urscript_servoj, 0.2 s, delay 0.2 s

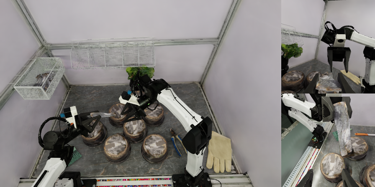R joints 33 106 112 -79 -63 -59, 232 25 309, -37 83 -42, 93 32 -19, 50. L joints -5 44 22 48 53 -34, 226 148 340, 46 -85 26, -89 -41 21, 32. Camera -135 -46 893, 66 -1 -76, -5 -100 -2
servoj([0.5708, 1.8429, 1.9484, -1.3799, -1.1044, -1.0241]) # right
rq_move(118) # right
servoj([-0.0865, 0.7593, 0.3857, 0.8410, 0.9323, -0.5885]) # left
rq_move(167) # left

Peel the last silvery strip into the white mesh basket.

servoj([0.5226, 1.7116, 1.7914, -1.2697, -1.0352, -0.9268]) # right
rq_move(117) # right
servoj([0.1276, 0.7969, 0.5381, 0.6624, 1.0686, -0.5811]) # left
rq_move(255) # left
